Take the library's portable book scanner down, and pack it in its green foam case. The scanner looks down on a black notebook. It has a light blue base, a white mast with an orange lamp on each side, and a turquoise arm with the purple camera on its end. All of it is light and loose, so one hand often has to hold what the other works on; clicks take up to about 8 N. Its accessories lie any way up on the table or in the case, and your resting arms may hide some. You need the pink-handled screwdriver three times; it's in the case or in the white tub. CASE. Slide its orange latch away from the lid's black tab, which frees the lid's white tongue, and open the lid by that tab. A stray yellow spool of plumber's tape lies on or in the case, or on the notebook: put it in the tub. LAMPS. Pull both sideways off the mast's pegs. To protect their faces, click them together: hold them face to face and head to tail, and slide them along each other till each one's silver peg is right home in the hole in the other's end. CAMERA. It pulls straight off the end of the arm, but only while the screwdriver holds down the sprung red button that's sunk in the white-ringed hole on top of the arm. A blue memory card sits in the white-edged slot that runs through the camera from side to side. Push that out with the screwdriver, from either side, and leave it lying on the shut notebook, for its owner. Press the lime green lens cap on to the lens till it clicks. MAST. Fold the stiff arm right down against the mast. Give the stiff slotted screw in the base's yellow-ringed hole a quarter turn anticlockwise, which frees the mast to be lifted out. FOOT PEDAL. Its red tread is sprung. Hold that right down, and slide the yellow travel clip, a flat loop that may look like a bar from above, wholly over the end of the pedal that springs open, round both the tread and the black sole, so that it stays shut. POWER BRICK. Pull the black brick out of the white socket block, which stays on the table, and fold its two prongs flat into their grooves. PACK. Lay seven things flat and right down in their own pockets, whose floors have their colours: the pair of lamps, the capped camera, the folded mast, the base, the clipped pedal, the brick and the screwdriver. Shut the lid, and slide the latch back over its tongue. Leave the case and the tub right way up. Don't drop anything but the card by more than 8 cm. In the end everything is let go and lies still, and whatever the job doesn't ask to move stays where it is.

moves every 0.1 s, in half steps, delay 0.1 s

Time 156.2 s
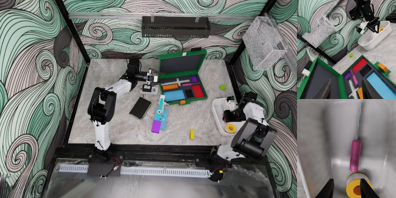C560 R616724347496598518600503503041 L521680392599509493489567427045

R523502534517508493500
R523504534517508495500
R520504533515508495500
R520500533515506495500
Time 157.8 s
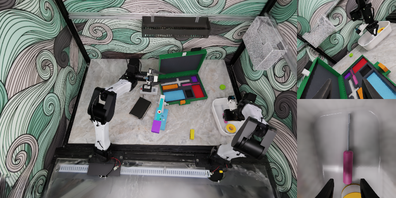C560 R619727351501597526600499498041 L521680392599509493489567427045

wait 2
R500510502
R501522504500502498500
R501520504
R501524504
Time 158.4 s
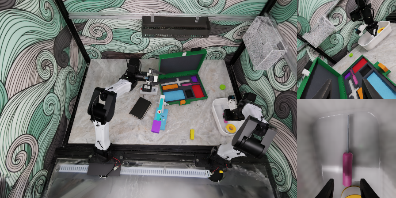C560 R620728352501597526600499497041 L521680392599509493489567427045

R500530498
R497534496497500496500
R497528494
R497524496
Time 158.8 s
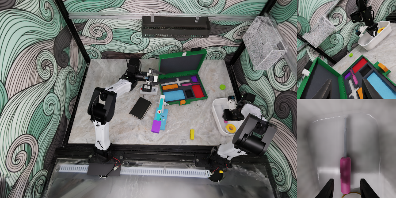C560 R620730353502596527600499496041 L521680392599509493489567427045

R498524498497500494500
R497530496495500495500
R497532494495500495500
R499524492495500495500
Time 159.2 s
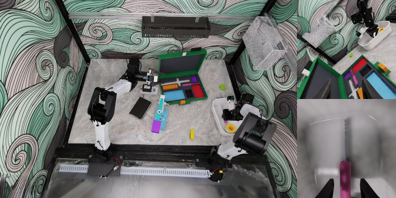C560 R620733354503596528600499496041 L521680392599509493489567427045

R498518490495500495500
R498512490495500495500
R496512491
R496512489
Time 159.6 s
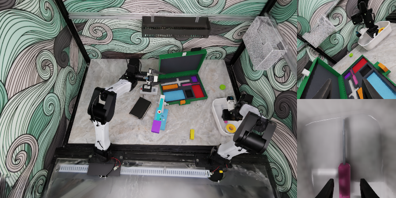C560 R621734354503596528600498495041 L521680392599509493489567427045

R496512489
R496512489
R499508492
R500502498
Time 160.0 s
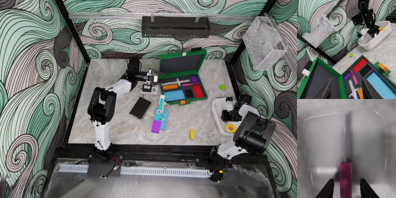C560 R620735353504597526600497495041 L521680392599509493489567427045

hold
hold
hold
R500500500502500502466
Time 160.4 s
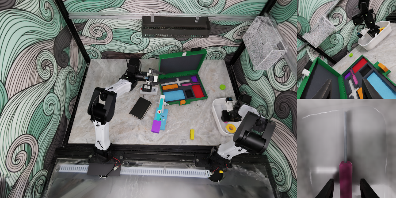C560 R620735353505597525600496495041 L521680392599509493489567427045

R500500500502500502466
R500500500500500502484
R500500500500500502491
R500500500500500502491
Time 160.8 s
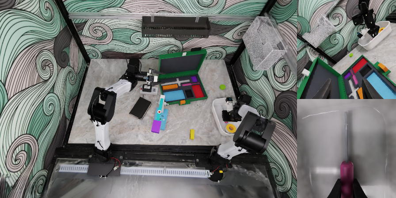C560 R620735353505597525600496495017 L521680392599509493489567427045

R500500500500500502491
hold
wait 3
R498472500 L500466476491488498500
R498444500 L497432452481476497500
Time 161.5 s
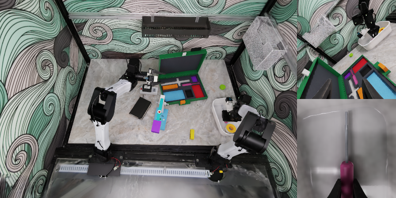C560 R620735353504597525600497496017 L521680392599509493489567426045

R498416500 L491404430475464497500
R500398502 L491376428479458494500
R473394507503504504490 L491386432477454494510
R445400508498510513490 L487418443469450498510
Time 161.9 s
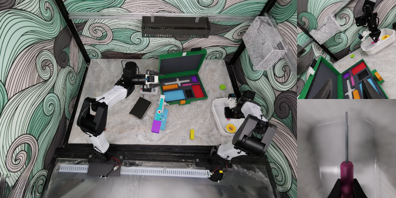C560 R620725354504596526600497495017 L519666381599508507501560420047

R421420513495514519490 L486460460464452501505
R411434513494518521490 L487484472464456501500
R412444510494522523490 L486494478466458502500
R438456504495520517490 L488504488472468503500
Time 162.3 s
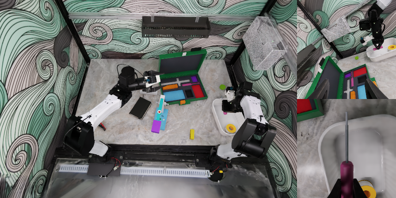C560 R610714359498597525600504492017 L518655371596508525518551416054

R440454507497522517490 L487498484474468503500
R437452510495524519490 L486496478476468500500
R424444518496524521490 L486496468476466500500
R440454515497520519490 L487496474480474500500
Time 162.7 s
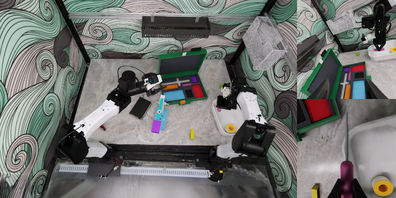C560 R600707361492597524598512484017 L517653367592512537529542414054

R439460509494522521490 L484498479480470500506
R436460506490524524490 L482504479478468500506
R423450510491524526490 L480504471476464500500
R441458509493518520490 L483502477482472501500
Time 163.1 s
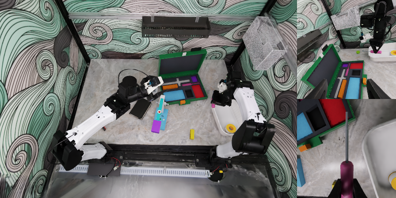C560 R590701364484596523594522475017 L516651361587515546539534415060

R440458503494520521490 L478506480482468501500
R437456502490522524490 L478510478480466500500
R428450505491524526490 L476508472478462500500
R421442504489524530490 L475506462477462498506
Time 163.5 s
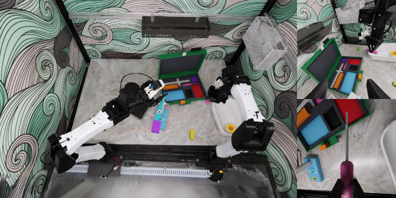C560 R581695366475594522589531467017 L515652355581521554549527417060

R418442499486526533490 L469510465475456499506
R430450495485524531490 L469508473479458498500
R429448491482524532490 L466510472479454498500
R428446485480524534490 L464508468479450496500
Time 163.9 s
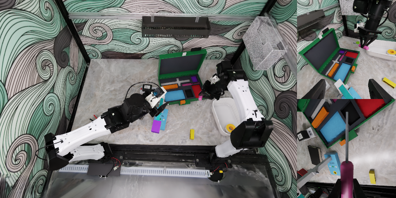C560 R569687367463591521579542456017 L515655346573529562559519421065

R439452487483520530490 L465502476483456495500
R436450482482520532490 L462510472480452493500
R432446476478522535490 L460522471479448494500
R443454480483518528490 L467520478483456495500
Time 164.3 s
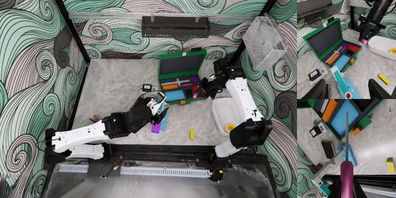C560 R560681366452586518567549445017 L513658338562536570571511431065

R441450476479516530490 L469534473481454497500
R438446473476518533490 L462542470479448498500
R449452477481514528490 L467530476486456499500
R446454471479512528490 L466540472486458499500
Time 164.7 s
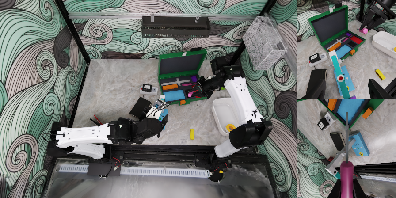C560 R552675364441580514555552435017 L511664331550544574582504442065

R447454467475512529490 L460548473486454499500
R451454468478510526490 L464542472487458498500
R451450464479508528490 L465550466487460498500
R452448462477508529490 L462554469489458498500
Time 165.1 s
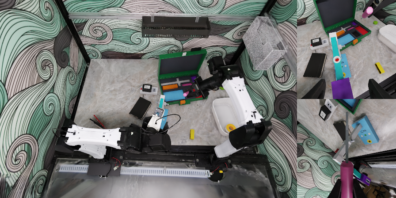C560 R545671361432573509544550426017 L510673324537553576590499456065

R452446460477506529490 L464554468489460498500
R444440451473504531490 L470532483496470499500
R439434444468504534490 L473508499502478498500
R431430438464500535490 L479488506506488497500
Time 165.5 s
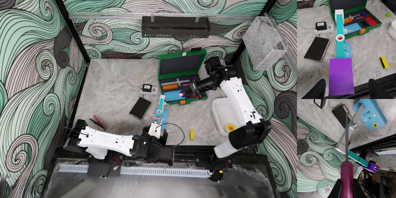C560 R538667356424565501535543417017 L507683318526559576596496471065

R431428434462498536490 L485486507506492501500
R429432436460496534490 L489486506509496502500
R431434438457494532490 L489486506509498504500
R433440445458490526490 L493490505509500504500
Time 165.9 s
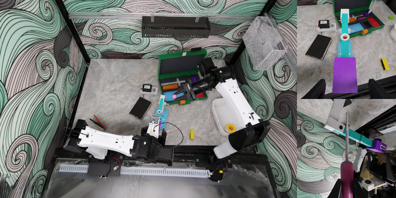C560 R527660349415552488531530410017 L506682319524559577597494475065

R439448454461490521490 L495492505507500505500
R445456466467490518490 L497494505
R464470480476494513490
R469474485481492510490
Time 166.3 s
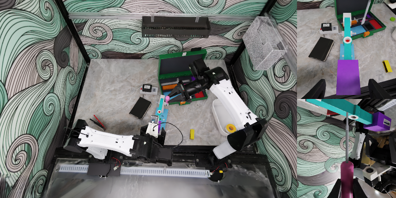C560 R518656342412540475533515407017 L505681319522557579597496475065

R471476487485492509490
R469476485485490509490
R474480482487492507490
R477478486489492506490
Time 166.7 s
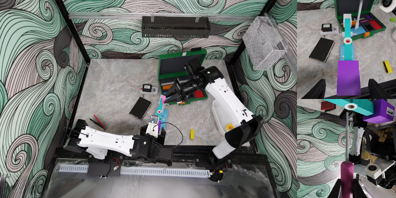C560 R514655341412536469536508407018 L505681320522557579597496475065

R479478486489492506490
R477478486489492506490
R479482484487492505490
R487484484491494504490
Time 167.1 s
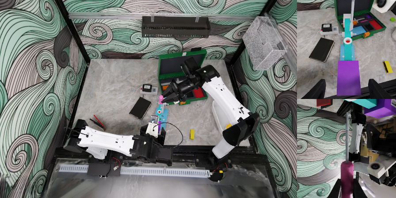C560 R511654341412534465538504408018 L505681320522557579597496475065

R492484487495496505490
R495484487497498505490
R498486488
R498486488
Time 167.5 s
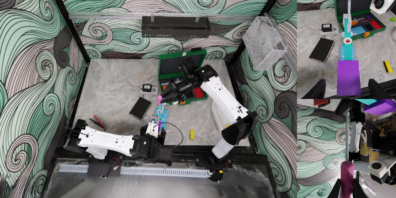C560 R510653341413532464539502408018 L505681320522557579597497475065

R497486486
R498488488
R500490490
R501490494
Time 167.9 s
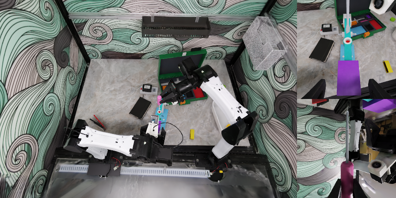C560 R509653340413531462540501408017 L505681320522557579597497475065

R503492495
R503494495
R502496498
hold
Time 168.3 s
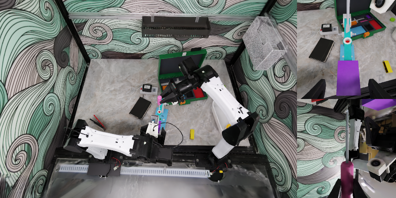C560 R509652339412530463540502408018 L505681320522557579597496475065

hold
hold
R500510502 L504510511
R500516502 L506518521500498500500
R500518502 L506520521
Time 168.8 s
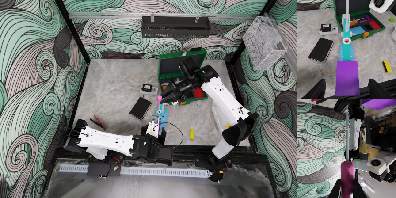C560 R509652339412530462540502408017 L505681320523557579597496475065

R500516502502502500490 L504518524
R500512502 L508514519
R500510502 L507514517
R499510504504504499490 L505512515
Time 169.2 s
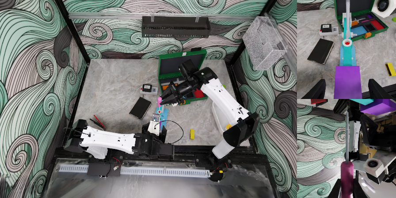C560 R509655339412530463540501408018 L506684323521556580597498476065

R499508504 L504508509
R501512506 L501504506
R502514510504506499490
R502520510504506497490
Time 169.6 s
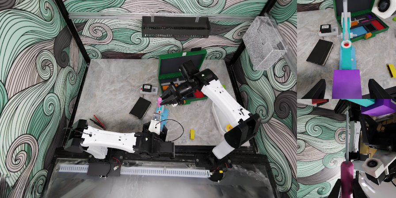C560 R509655339412530463539502408017 L507685325521556580597498475065

R502516510504506497490 L496502503
R502508512506504499490 L494502503
R502506512504504497490 L496502501
R502508510
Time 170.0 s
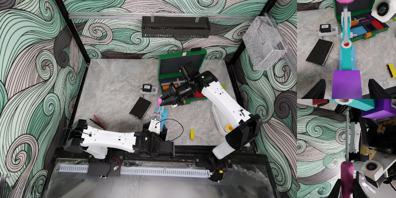C560 R509657339411530464538502408017 L507686325522557580597498475065

R502508510
R502508510
R503508507
R503508507
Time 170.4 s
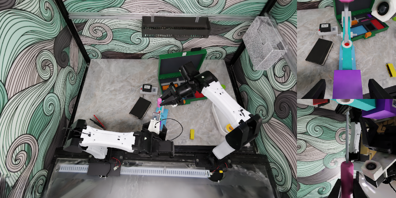C560 R509657339411530465538503408017 L507686325522557579597497475065

R501506504
R500504502
hold
hold
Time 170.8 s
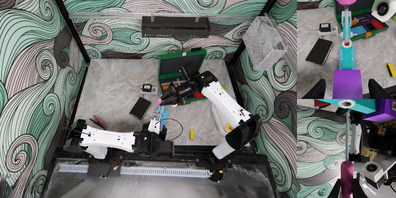C560 R509658340412531465537503407018 L507686325522557579597497475065

hold
L500498500502498500462
L500498500500498498462
L500498500500498498479
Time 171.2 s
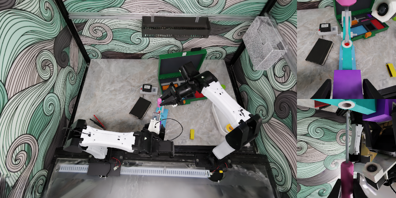C560 R509658340412531465537503407018 L507686325522557579597497475044

L500498500502500500488
L500498500502500500488
L500498500500500500488
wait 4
R500504500502500502490
R500510502
R500508502
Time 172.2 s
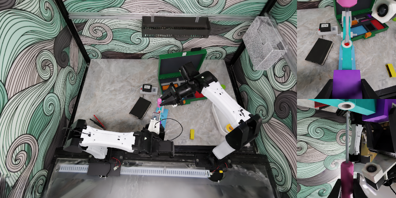C560 R509658340412531465537503407017 L507686325522557579597496476040

hold
hold
hold
hold
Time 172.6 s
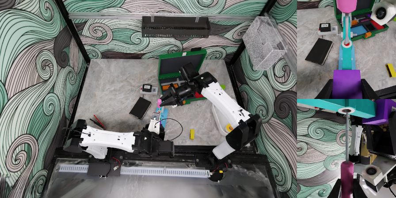C560 R509659340412531466537503407018 L507686325522557579597496476040

hold
R500502500
R502504500
R502508500
R502512502
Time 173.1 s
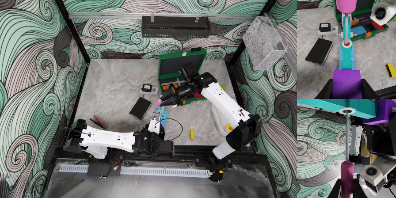C560 R509660340411531466537503407018 L507686325522557579597496476040

R500514502
R500516502
R500516502
R500516502
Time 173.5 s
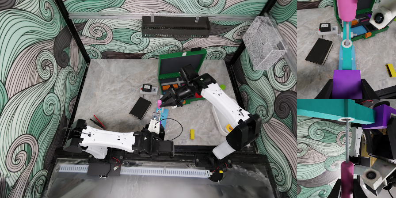C560 R510662340411531466537503407018 L507686325522557579597496476040

R500514502
R498512502
R498510502
R500508502
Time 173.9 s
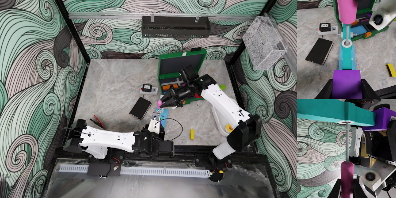C560 R510663340411531466537504407018 L507686325522557579597497476040

R500510502
R500510502
R500510502
R500508502
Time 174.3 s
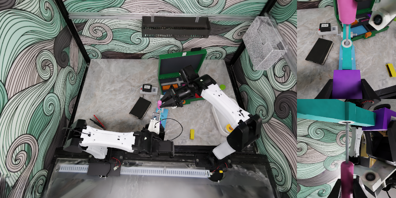C560 R510663340411531466537504407018 L507686325522557579597497476040

R498508502
R498508502
R498508502
R498508502
R498508502
R500508502 L499500496
R500508502 L500500490
R500508502 L499500486
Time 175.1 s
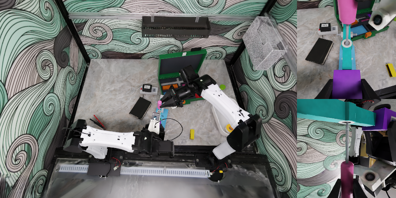C560 R510663340411530466537505407018 L507686325522557579597496476040

R500508502 L497500484
R501508504 L497502482
R501506504 L498502488
R501506504 L499500494
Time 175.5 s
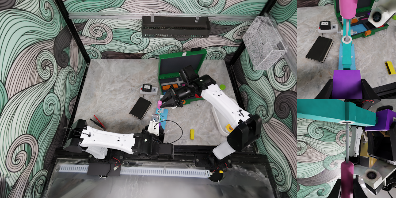C560 R510663340411530465538505407018 L506686322522558578597496476040

R501506504
R500506502
R498504502
R498506502
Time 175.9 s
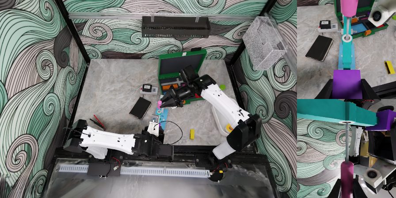C560 R510663340411530465538505408018 L506686322522558578597495476040

R500504502
R500504502
R498504502
R500504502
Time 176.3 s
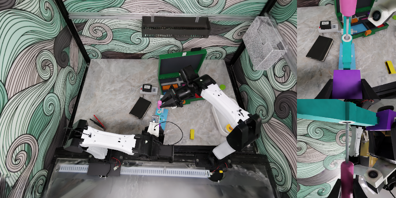C560 R510663340411529465538504407018 L506686322522558579597496476040

R500504502
R500504502
R500504500
hold
R500498500500500500490
R500492500498500500490
R497476496 L495500487
R497462493 L493502475
R497464493 L493502475
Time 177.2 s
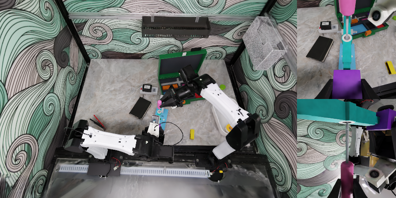C560 R510663340411531465537502407018 L506686321522557579597496476040

R499452492501498506490 L489502476
R498444488502496510490 L484508479
R496436489502496512490 L481510477497498507490
R497440484503496514490 L483512483497500507490
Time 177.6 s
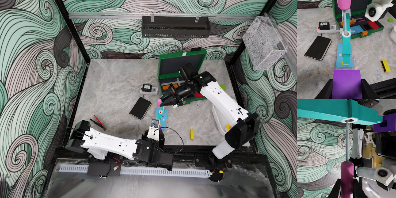C560 R510662341412535467535499406018 L507685317524555580597493475040

R497440482503494516490 L481512487495498507490
R496436480501494518490 L481512487495498507490
R494430481503494518490 L481512485496498509490
R494426479502492520490 L483512483496498509490
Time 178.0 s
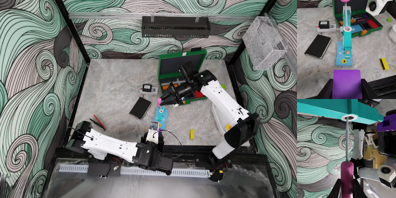C560 R510661342413537468534499406018 L506685314525554580596493475040

R494422477502492522490 L483512483496498509490
R493430475502492522490 L482512489496498509490
R495436474500492520490 L483512495496498511490
R495438474502490522490 L484512499496498511490
